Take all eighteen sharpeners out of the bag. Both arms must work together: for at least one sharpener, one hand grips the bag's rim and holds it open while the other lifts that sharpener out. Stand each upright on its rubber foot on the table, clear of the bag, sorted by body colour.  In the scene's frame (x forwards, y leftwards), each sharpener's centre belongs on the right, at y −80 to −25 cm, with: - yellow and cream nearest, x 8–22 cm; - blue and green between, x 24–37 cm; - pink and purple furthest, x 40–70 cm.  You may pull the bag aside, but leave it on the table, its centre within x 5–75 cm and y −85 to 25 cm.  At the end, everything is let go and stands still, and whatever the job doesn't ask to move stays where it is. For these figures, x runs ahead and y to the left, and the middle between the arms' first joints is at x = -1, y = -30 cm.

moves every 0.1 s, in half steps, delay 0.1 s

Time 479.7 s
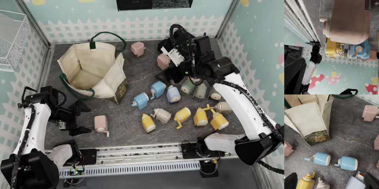C561 R522646360438567541564513576094 L442686319564577506485504599094

hold
hold
L498498502
L498498502
hold
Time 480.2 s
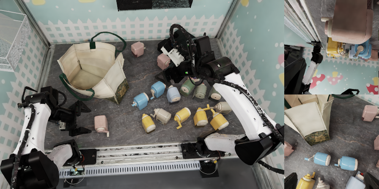C561 R522646360438567541564513576094 L442686319564577506486504599094

hold
hold
hold
hold
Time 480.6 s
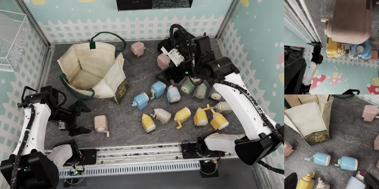C561 R522646360438567541564513576094 L442686319563577506486504599094

hold
R471516484486500495500 L487474511504492506500
R442530469475502489500 L475448521507482512500
R411550449463506480492 L456436530513468521500
R405560439455514473492 L446442529513456525500
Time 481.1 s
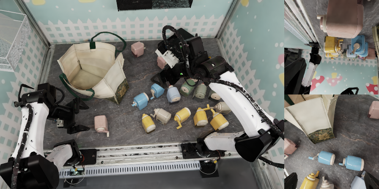C561 R515649357439572535562515577092 L440680321560579512483498599094

R411570435456526467491 L435450524513444527500
R417576435456534461495 L426448526515436527500
R423582436464544458493 L418440525521432527500
R427584438471550454495 L414434527526432530500
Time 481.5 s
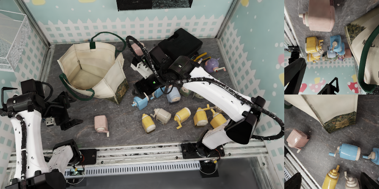C561 R496660345453586518567521571081 L432670325542584535460483590094

R429586440480556455495 L417428521534436532500
R429584444488560455500 L417422519542440534500
R427580446502564460500 L425426516548458541500
R425574446514564465500 L433428514551474547500
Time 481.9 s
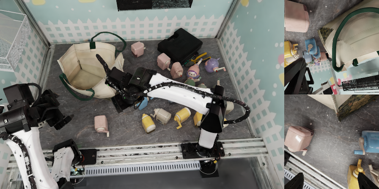C561 R478675333476596514583512555076 L423660325515580558441460570094

R425566444527562477500 L455446520547500553500
R427560446537560486500 L470462526541520558500
R433556452542556496500 L482484535531534560500
R436554460544550504500 L486492539525542561500
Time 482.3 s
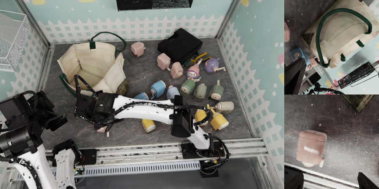C561 R459687320489596527594500535076 L418654325498567574451435558094

R463552488538540504500 L471476548521532555500
R483546511532532504500 L457458554521522549500
R501524524522522501500 L463458548518514535500
R506508530518516501500 L476466541515510525500
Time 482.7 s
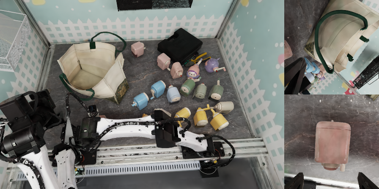C561 R450696313492591541598500521076 L415654328494563577474424560094

R511504525512510497500 L488468529515510517500
R515508521510506495500 L491470524515508513500
R517508519510506493500 L489472519513504513500
R517508519508504492500 L491472520513504511500
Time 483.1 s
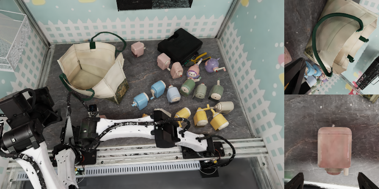C561 R449696314490589544599502517076 L414653330494562578480422560094

R515504515508504492500 L493476518512504509500
R513504511504502492500 L491482514510502507500
R512506505502502494500 L495488510506502502500
R508506500 L498494506
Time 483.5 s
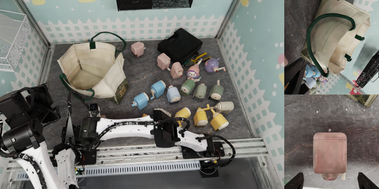C561 R450696317493588547599500515076 L413650332492558581484419556094

R504506498
R502506498
R500504498
hold
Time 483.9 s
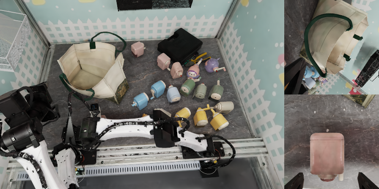C561 R451697317494588548599499515076 L412650333493557582485418555094

hold
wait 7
R487520517
R476542537
R475558545
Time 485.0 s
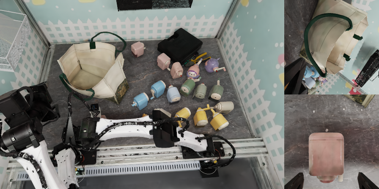C561 R451698318495588548599498514076 L413650333493557582484418555094

R480566543
R484556529
R487548517
R488534507
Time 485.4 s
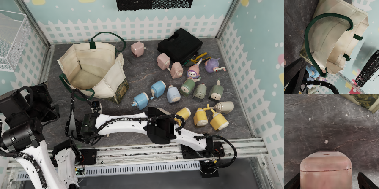C561 R449706325496587548599498512076 L413650333493557582484418556094

R490524501
R492516500498496500460
R496514498498498500460
R498514498498498498460
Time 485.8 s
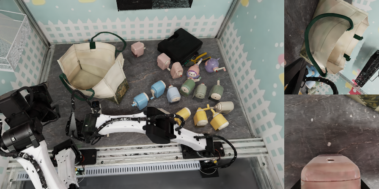C561 R448708326494587549599499513056 L413650333493557582484418556094

R498514498498498498460
R498514498498498498460
R498514498498498498460
R498514498
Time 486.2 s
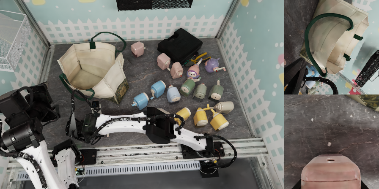C561 R448708326494587549599499514055 L413650333493557582484418556094

R500514498
R500514498
R502514498
R502512498
R502512498
R502512498
R502512498
R504512496
R504512496
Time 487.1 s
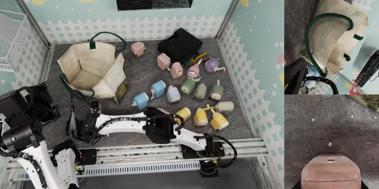C561 R448708326494587549599499514055 L413650333493557582484418556094

R504512498
R504512496
R504512498
R506498494
R508486492
R515464491
R519444491
R536420502496502498490
R549394515
R541394516
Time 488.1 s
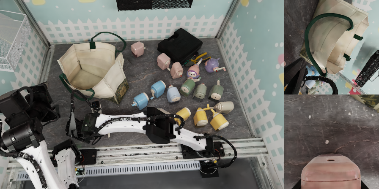C561 R450708325497589546599496515055 L413650333493557582484418556094

R531398516502502506490
R518400509505502510490
R510406503505500512490
R504406502507500514490
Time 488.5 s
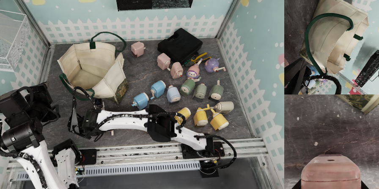C561 R454707327502590544599491513055 L413650333493557582484418556094

R500406504507500516490
R498408504507500518490
R496418506507500516490
R496438508507500514490
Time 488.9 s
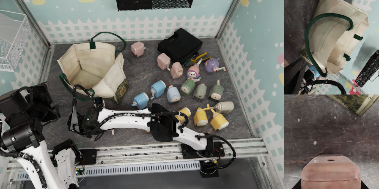C561 R455701327500590544599493513055 L413650333493557582484418556094

R498466508506500508490
R500492506
R500508502
R500512500
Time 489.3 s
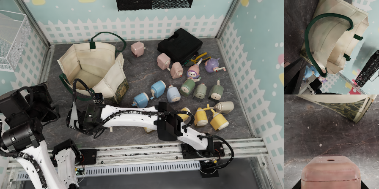C561 R454693327495589546599499513055 L413650333493557582484418556094

R500512500
R500512500
R500512500
R500510500
R500508500
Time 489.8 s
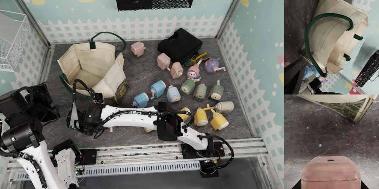C561 R454694328495588547599498513055 L413650333493557582484418556094

R498506500
R500504500
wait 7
R537476522492496496490
R572448544484492491490
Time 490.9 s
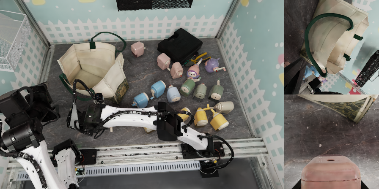C561 R455695328496588547599498514055 L413650333493557582484418556094

R600426574478486491490
R605400596476482499490
R602402604478474503490
R597422598480466501490
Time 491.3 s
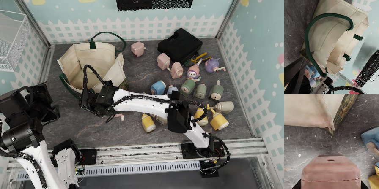C561 R469687342500592540598493517055 L413650333493557582484418556094

R587448595484460501490
R577462596486456503490
R566466606492456508490
R554462615497456514490
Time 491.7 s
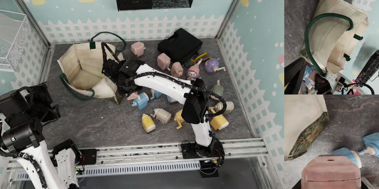C561 R487680361499595532596491528055 L413650333493557582484418556094

R545466623505458518490
R539468624511458521490
R535474628517460521490
R535480632521462521490
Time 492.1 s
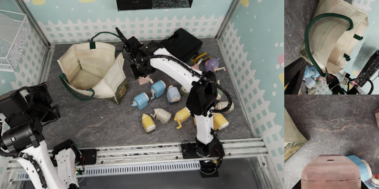C561 R500679382493595532591493540055 L413650333493557582484418556094

R529514622521464519490
R522550613521468517490
R500594572515472513490
R478614543511478513490
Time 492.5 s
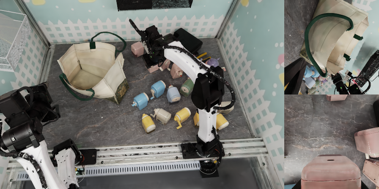C561 R512683400487591538587492548055 L413650333493557582484418556094

R465604524509484515490
R455582522511486519490
R457558524513490521490
R459544522513492521490
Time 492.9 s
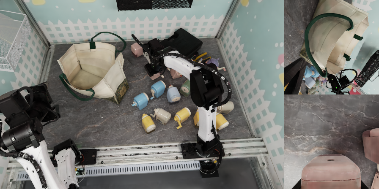C561 R514702401487592537585491552055 L413650333493557582484418556094

R461534520509492519490
R463532516507492516490
R465518514505494514490
R469510508503494514490
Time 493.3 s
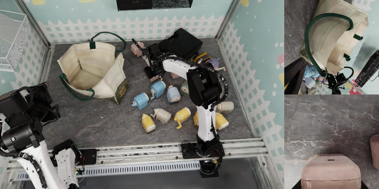C561 R513708403484590540584491553055 L413650333493557582484418556094

R472510502501494512490
R474510499499494512490
R476510499499494510522
R476510497497494510522
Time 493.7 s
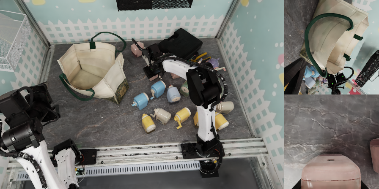C561 R512708404483589542584491553056 L413650333493557582484418556094

R478510497498494508520
R486510495498496506500
R492508496
R498504496
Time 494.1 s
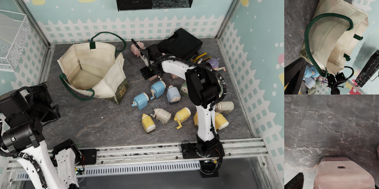C561 R509709404479588541583494555076 L413650333493557582484418556094

hold
R507474486
R513446477
R522398461
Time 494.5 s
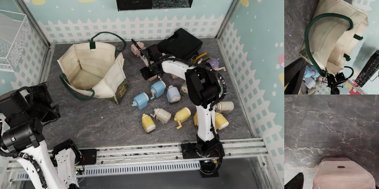C561 R509709404478589541583495555076 L413650333493557582484418556094

R529348452
R522358463
R513394481506500502500
R509444490
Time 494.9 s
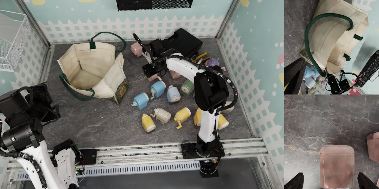C561 R512695399478589541583496555076 L413650333493557582484418556094

R509478490
R506478494
R504474498
R502472502
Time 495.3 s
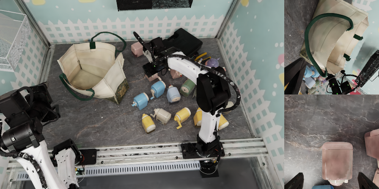C561 R513693397479590539583496555076 L413650333493557582484418556094

R500472504
R500476504506500502500
R502482502
R502488502
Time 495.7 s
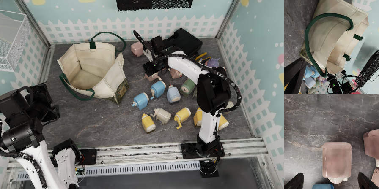C561 R513691397478589539583496555076 L413650333493557582484418556094

R502494502
hold
R502504502
hold
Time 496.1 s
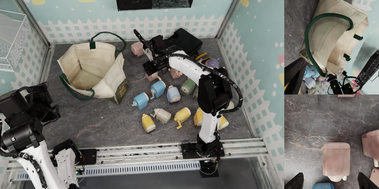C561 R513689397478589541583496556076 L413650333493557582484418556094

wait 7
R500504498
R500504498
R514462473496502498500
R529420446496502498500
R545384416492504496500
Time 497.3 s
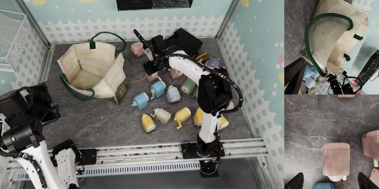C561 R513688396478589540583496556076 L413650333493557582484418556094

R552362401492504496500
R554364393492504496506
R559386383488504493506
R563402379486504493510
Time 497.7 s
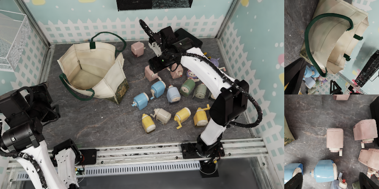C561 R519666384477588542583496555080 L413650333493557582484418556094

R563404381490504493507
R563400381494502498510
R561398381498500498506
R545434414
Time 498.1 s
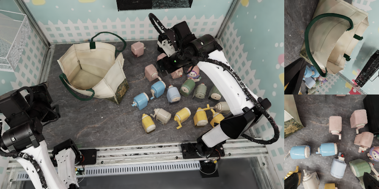C561 R527647368476587543583496555092 L413650333493557582484418556094

R529474448492500496500
R515510475488502493500
R507520490488502493500
R502516496492502496500
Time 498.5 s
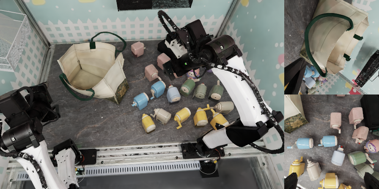C561 R532639359475586544583495556093 L413650333493557582484418556094

R502514498492502496500
R500512500494502496500
R500510500494502498500
hold
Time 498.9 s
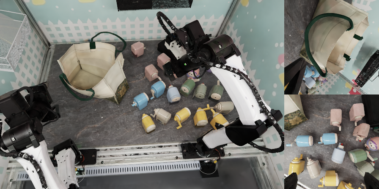C561 R532641359477588541583496556093 L413650333493557582484418556094

hold
R500496500
R500496502
R500496502
R500496502
R498496500
R498496500
hold
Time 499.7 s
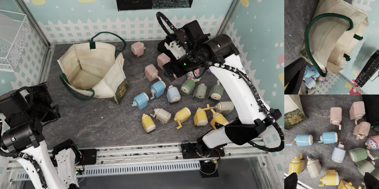C561 R532642359478589540583496556093 L413650333493557582484418556094

hold
hold
hold
hold
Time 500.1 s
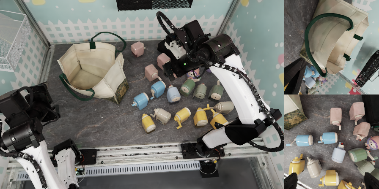C561 R532641359477589540583496556093 L413650333493557582484418556094

hold
hold
hold
hold
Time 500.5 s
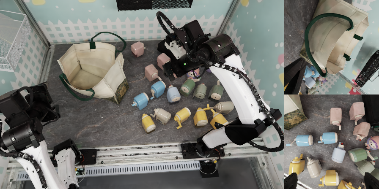C561 R532641359477589540583496556093 L413650333493557582484418556094

hold
hold
hold
hold
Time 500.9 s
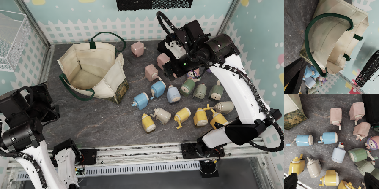C561 R532641359477589540583496556093 L413650333493557582484418556094

done
